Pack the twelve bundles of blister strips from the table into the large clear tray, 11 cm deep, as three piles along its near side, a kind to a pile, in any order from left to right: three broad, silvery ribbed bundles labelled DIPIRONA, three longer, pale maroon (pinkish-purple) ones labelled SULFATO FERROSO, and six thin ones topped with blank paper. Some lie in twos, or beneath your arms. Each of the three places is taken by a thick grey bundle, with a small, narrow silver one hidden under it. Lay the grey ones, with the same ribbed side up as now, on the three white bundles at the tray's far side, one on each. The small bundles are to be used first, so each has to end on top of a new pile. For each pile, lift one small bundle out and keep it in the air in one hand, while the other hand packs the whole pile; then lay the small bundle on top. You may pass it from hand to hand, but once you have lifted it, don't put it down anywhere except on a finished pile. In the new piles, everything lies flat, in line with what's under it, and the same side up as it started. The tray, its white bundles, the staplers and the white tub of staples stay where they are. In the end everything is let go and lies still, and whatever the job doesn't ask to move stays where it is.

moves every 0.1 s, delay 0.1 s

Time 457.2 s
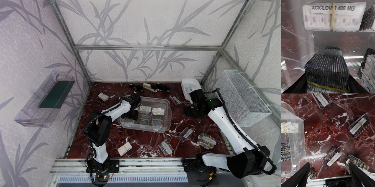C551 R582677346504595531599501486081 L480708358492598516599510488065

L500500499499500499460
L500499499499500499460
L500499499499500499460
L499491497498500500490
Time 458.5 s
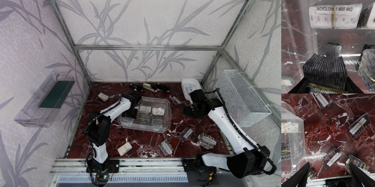C551 R582677346504595531599501486081 L480702357490599512598512487059

L502487504504500497490
L503489503503500498490
L502493502
L500498500
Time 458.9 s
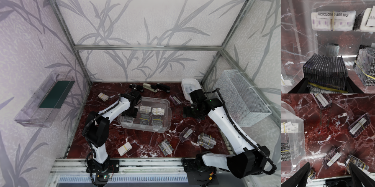C551 R582677346504595531599501486081 L480699358492599515599510488059

hold
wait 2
L502494505499501498490
L504486511498502496490
L508486525498502494490
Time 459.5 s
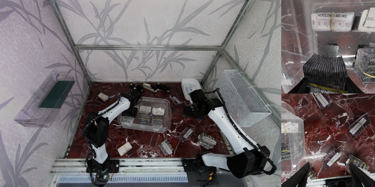C551 R582677346504595531599501486081 L481697358493599515599509488059

L509493537498502494490
L508507539495503495490
L507515539494503497490
L507514539496503498490
